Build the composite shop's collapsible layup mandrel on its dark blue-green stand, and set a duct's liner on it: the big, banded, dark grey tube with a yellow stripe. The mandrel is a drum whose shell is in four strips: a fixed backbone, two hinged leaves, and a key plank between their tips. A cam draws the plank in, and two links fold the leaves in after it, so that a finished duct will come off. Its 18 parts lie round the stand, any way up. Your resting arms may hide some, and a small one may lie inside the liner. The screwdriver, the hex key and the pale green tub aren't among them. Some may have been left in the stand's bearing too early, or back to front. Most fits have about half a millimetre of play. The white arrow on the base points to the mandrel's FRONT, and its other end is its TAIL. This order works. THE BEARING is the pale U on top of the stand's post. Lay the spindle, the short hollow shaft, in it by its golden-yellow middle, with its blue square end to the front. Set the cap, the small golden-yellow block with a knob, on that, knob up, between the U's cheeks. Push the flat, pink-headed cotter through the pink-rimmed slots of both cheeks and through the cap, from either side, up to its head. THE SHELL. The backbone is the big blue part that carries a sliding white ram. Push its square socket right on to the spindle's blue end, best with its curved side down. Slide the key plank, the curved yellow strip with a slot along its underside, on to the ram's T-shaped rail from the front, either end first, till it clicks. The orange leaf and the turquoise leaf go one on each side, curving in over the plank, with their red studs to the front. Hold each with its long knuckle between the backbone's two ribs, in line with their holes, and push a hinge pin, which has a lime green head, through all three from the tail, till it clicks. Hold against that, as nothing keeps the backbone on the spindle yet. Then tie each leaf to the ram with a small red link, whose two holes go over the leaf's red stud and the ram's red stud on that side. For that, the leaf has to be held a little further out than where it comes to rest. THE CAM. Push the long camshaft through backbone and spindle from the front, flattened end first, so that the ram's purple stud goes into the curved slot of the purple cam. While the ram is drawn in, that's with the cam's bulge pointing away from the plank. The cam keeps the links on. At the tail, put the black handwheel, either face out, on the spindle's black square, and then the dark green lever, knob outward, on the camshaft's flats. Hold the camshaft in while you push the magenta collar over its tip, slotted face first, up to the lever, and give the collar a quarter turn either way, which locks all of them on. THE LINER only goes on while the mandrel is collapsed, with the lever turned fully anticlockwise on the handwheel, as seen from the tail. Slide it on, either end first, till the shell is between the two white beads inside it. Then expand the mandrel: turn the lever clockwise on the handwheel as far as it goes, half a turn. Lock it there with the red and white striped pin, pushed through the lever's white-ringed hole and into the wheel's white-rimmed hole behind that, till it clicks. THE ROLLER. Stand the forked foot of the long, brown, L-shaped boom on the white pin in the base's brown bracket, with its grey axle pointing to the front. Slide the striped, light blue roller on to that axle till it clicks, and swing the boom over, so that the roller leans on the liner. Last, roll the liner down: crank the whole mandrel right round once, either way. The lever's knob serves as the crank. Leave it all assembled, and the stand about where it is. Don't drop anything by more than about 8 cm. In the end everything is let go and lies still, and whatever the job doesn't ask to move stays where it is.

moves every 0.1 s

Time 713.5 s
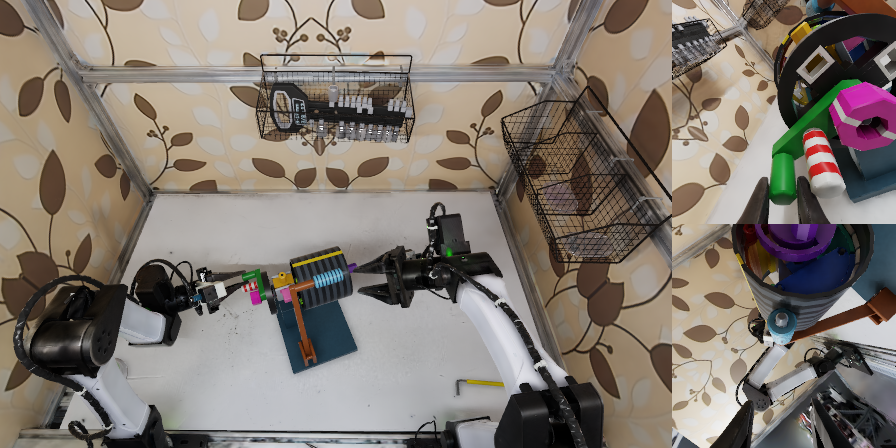C552 R508666341409539513523575438039 L445694360591506540528562427018

L502482497494505495500
L502483495491504495500
L503485494487503495500
L503488494484502495500
L503492494481501495500
